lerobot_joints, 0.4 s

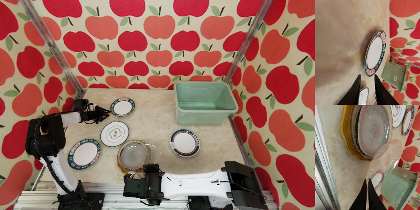R joints 86 88 59 -51 37 -12, 121 -25 103, 61 8 -79, 78 6 62, 5. L joints 11 118 71 -6 42 -48, 487 277 45, 56 -58 -59, 42 -42 80, 30. Camera -54 -55 793, 63 0 -77, 0 -100 0
{"right_j1.pos": 86.1, "right_j2.pos": 87.6, "right_j3.pos": 58.5, "right_j4.pos": -51.5, "right_j5.pos": 37.3, "right_j6.pos": -12.4, "right_grip.pos": 5, "left_j1.pos": 10.9, "left_j2.pos": 118.4, "left_j3.pos": 71.4, "left_j4.pos": -6.1, "left_j5.pos": 42.3, "left_j6.pos": -48.3, "left_grip.pos": 32}

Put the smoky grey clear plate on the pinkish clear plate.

{"right_j1.pos": 83.4, "right_j2.pos": 94.6, "right_j3.pos": 66.5, "right_j4.pos": -48.1, "right_j5.pos": 34.9, "right_j6.pos": -24.6, "right_grip.pos": 0, "left_j1.pos": 10.9, "left_j2.pos": 118.4, "left_j3.pos": 71.4, "left_j4.pos": -6.1, "left_j5.pos": 42.3, "left_j6.pos": -48.3, "left_grip.pos": 32}
